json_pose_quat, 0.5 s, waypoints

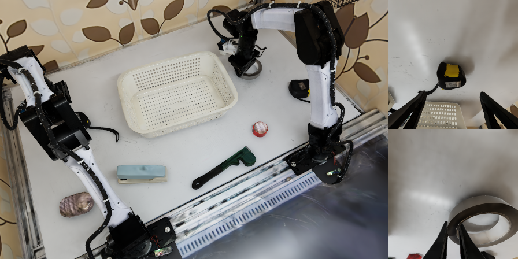R 392 -260 25, -2 0 -100, 31 -95 0, 17. L 465 353 72, -1 -18 -98, 100 -6 0, 92. Camera -167 217 811, 45 -23 -86, -45 -89 0
{"right": {"position": [0.392, -0.260, 0.025], "rotation": [0.001, -0.987, -0.158, 0.009], "gripper": 0.017}, "left": {"position": [0.465, 0.353, 0.072], "rotation": [0.061, 0.725, 0.683, -0.066], "gripper": 0.092}}

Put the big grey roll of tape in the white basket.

{"right": {"position": [0.377, -0.194, 0.156], "rotation": [0.004, -0.954, -0.297, -0.046], "gripper": 0.000}, "left": {"position": [0.465, 0.353, 0.073], "rotation": [0.060, 0.724, 0.684, -0.064]}}
